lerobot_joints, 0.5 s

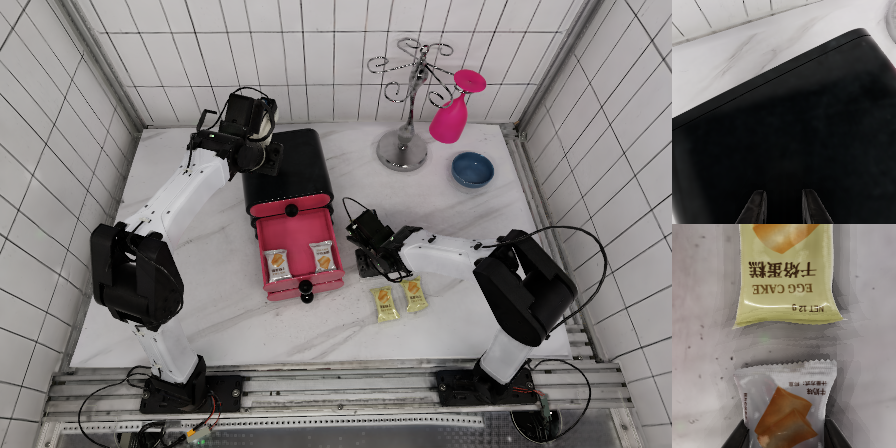R joints 42 101 55 -25 11 30, 287 -88 17, 35 6 -93, 18 -98 0, 39. L joints -18 104 93 -39 -1 -1, 469 149 201, 60 -19 -78, -31 -95 0, 22. Camera -109 22 884, 50 -2 -86, -3 -100 1
{"right_j1.pos": 41.6, "right_j2.pos": 101.4, "right_j3.pos": 54.6, "right_j4.pos": -25.2, "right_j5.pos": 10.5, "right_j6.pos": 29.8, "right_grip.pos": 42, "left_j1.pos": -18.3, "left_j2.pos": 104.3, "left_j3.pos": 93.3, "left_j4.pos": -39.3, "left_j5.pos": -0.5, "left_j6.pos": -0.8, "left_grip.pos": 24}

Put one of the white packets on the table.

{"right_j1.pos": 41.4, "right_j2.pos": 100.7, "right_j3.pos": 54.3, "right_j4.pos": -24.4, "right_j5.pos": 11.4, "right_j6.pos": 29.3, "right_grip.pos": 40, "left_j1.pos": -18.5, "left_j2.pos": 105.9, "left_j3.pos": 92.4, "left_j4.pos": -40.6, "left_j5.pos": -0.6, "left_j6.pos": -0.4, "left_grip.pos": 23}
